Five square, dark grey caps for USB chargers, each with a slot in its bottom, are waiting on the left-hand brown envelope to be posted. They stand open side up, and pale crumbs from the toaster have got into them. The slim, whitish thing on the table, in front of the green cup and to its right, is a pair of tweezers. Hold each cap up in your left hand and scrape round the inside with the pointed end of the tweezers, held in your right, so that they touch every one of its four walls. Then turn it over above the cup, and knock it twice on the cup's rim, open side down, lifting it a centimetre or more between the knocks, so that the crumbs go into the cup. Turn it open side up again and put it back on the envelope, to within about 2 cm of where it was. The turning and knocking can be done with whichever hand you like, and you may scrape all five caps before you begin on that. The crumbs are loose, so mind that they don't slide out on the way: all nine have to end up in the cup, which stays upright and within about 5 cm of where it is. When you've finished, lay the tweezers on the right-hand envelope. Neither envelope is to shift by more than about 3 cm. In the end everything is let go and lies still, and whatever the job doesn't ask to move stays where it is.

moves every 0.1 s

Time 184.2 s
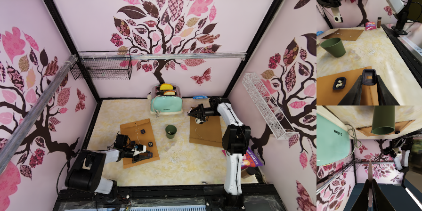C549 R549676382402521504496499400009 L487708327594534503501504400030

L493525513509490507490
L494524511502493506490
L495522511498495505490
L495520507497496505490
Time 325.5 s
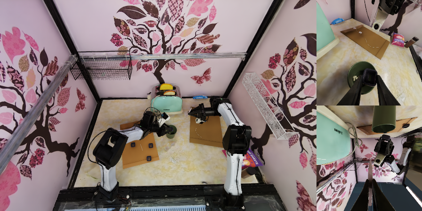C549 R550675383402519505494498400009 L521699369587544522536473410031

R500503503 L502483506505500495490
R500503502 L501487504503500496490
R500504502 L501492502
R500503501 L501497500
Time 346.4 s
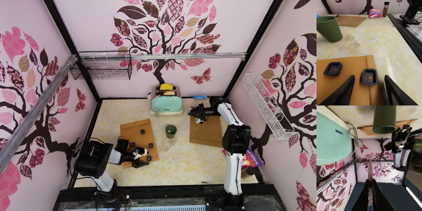C549 R550676384402519505494499400009 L485722327590543508509500400065

hold
hold
L501499499499501499460
L501499499499501499460
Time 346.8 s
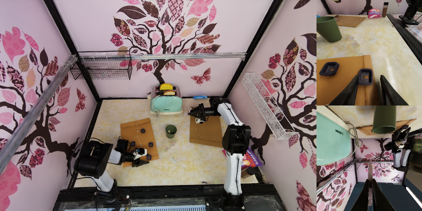C549 R550676384402519505494499400009 L485722327590543507508500400038

L500499500500500499473
L499501500499500500490
L499501500499499500490
L500501500499500501491
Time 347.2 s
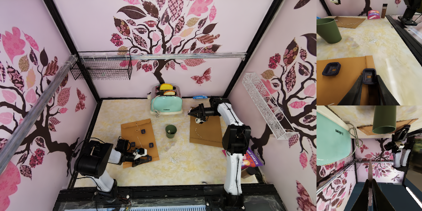C549 R550676384402519505494499400009 L485722327590542507507500400030

L500497502502500500490
L500492505504499500490
L501482509510499499490
L502473512514500498490
L502470512512502499490
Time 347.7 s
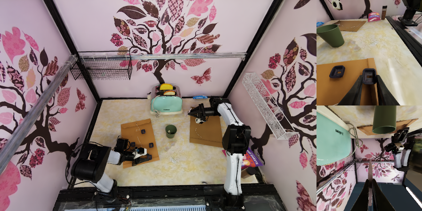C549 R550676384402519505494499400009 L485718328591541509507506400030

L503473509507504500490
L508469513503509500490
L513463516500512500490
L511469511500511500490
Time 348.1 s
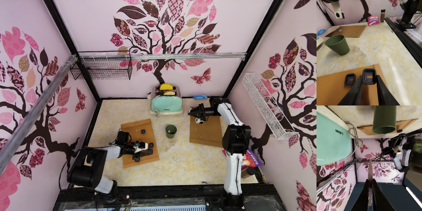C549 R550676384402519505494499400009 L488708334591541505500511401030

L515474508497511500490
L517480507494511501490
L521478513495511500490
L523475521498511499490
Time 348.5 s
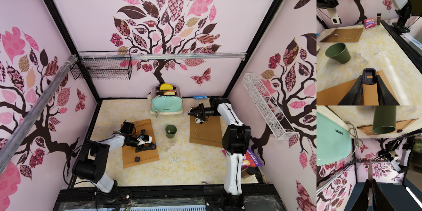C549 R550676384402519505494499400009 L493702340590543494490507401030

L525476522497511499490
L524480520497510500490
R494500498500499500492 L525482521497510500490
R487500495500497500492 L526483522497509499490
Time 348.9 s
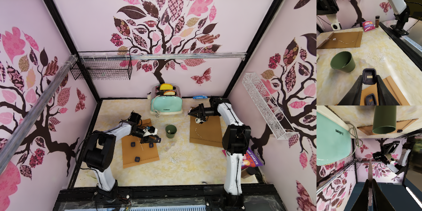C549 R550676384402519505494499400009 L501697349588544484480505402030

R485500494501496500492 L525485522497508499490
R475499490501494500492 L526488522497508499490
R468499486501492500492 L527489523496509499490
R468499485501491500492 L527490523497508499490
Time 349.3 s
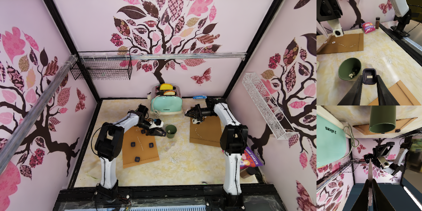C549 R543676381402519499500499400009 L510695359587544476472503404030

R466499483501491499492 L526493522496508499490
R468500483501491499492 L523495517496507499490
R472502485500492499492 L520495515497506499490
R476503486501493498492 L515496509496505499490
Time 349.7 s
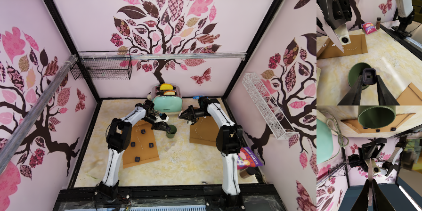C549 R533675376402519490510499400009 L517696367584544470466502406030

R480504488501494498492 L511495505497504499490
R484506490501495497492 L509495503497503499490
R487507492500496497492 L508495501498503499490
R489507493500497497492 L507495501498502498490
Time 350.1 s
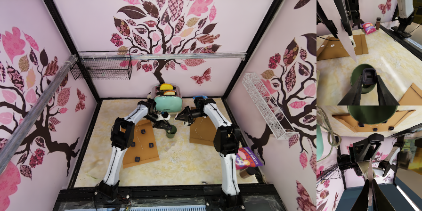C549 R528675373403519486514500401009 L519696370583545467464500407030

R491508494501497497492 L506496500
R492508494501497496492 L504496499
R491509493501497496492 L504495499
R491509493501497496492 L504495499
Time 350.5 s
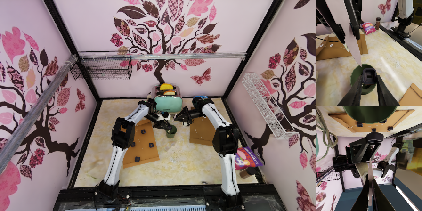C549 R525676372403520484517500401009 L519696369583545467463498407030

R492508494500497496492 L505494499
R495508496500498496492 L505494500
R497507497501499496492 L504495500
R499507498501499497492 L503497500
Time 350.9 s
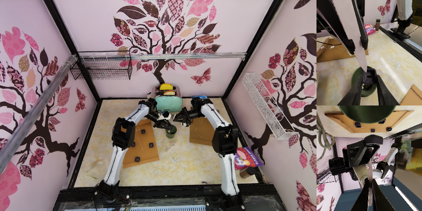C549 R524676371404521482518499402009 L520695369584543466463499407030

R499506499501499497492
R498505498
R499505498
R498505498
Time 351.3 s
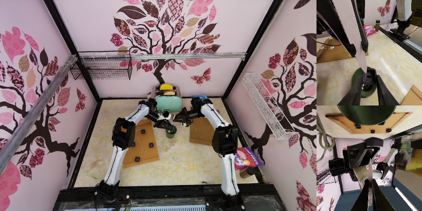C549 R524677371404523482518499402009 L520695369584542466463499407030

R499504499
R499502499
hold
hold
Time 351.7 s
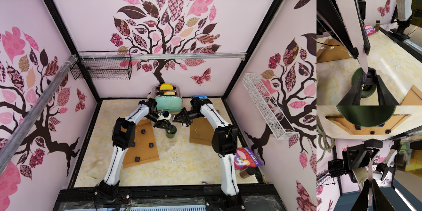C549 R524677371405524482519500402009 L521695369584542466463499407030

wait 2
R497508498499499495492
R493515496499498490492
R492520496501497488492
R492520497502497487492
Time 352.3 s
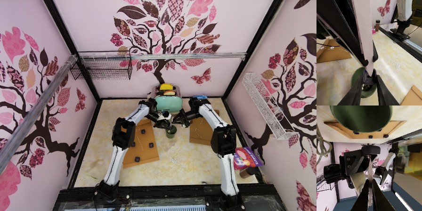C549 R522681369407531479522500402009 L521695369584542466463499407030

R496517500502499490492
R499514502501500492492
R500510506505500497492
R500507508508499500492
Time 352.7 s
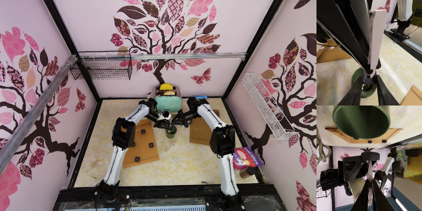C549 R521683369410538479523501403009 L521695369584542466463499407030

R497505511513498502492
R495505512517496503492
R493504507511497502492
R490503501505498501492
